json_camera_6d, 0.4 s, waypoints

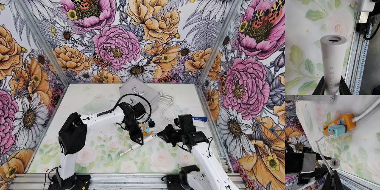R 92 217 760, -70 16 70, 50 80 32, 6. L -8 266 785, 40 85 35, 19 30 -94, 23. Camera 868, 1 -65 -76
{"right": {"position": [0.092, 0.217, 0.760], "rotation": [0.509, -0.575, 0.641, 0.504, 0.803, 0.319], "gripper": 0.006}, "left": {"position": [-0.008, 0.266, 0.785], "rotation": [0.897, -0.441, 0.036, 0.186, 0.301, -0.935], "gripper": 0.023}}

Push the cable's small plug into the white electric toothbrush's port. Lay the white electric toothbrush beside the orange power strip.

{"right": {"position": [0.097, 0.209, 0.767], "rotation": [0.539, -0.595, 0.597, 0.518, 0.793, 0.322], "gripper": 0.000}, "left": {"position": [0.003, 0.260, 0.771], "rotation": [0.888, -0.460, 0.015, 0.163, 0.284, -0.945], "gripper": 0.012}}
